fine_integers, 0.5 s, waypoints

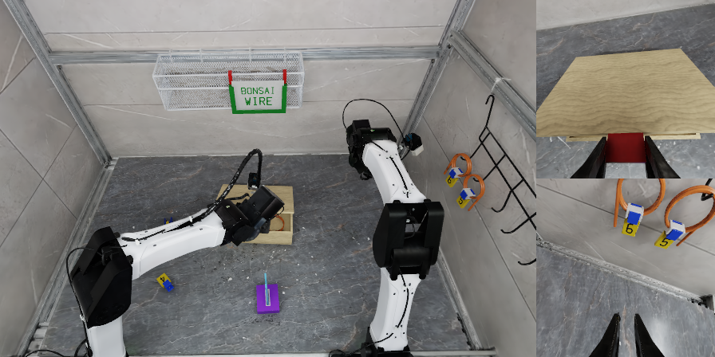R 416 -429 231, 10 -78 -62, -93 -30 23, 17. L 363 -14 165, 70 -1 -72, -9 -99 -8, 36. Camera -129 -58 885, 65 0 -76, -1 -100 -1
41636,-42896,23087,19704,-12698,7374,1670,36257,-1360,16463,-28724,1818,-11673,3622

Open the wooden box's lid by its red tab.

40281,-37243,18699,21548,-15183,4759,1612,42555,-1620,24074,-28031,1161,-14421,3286
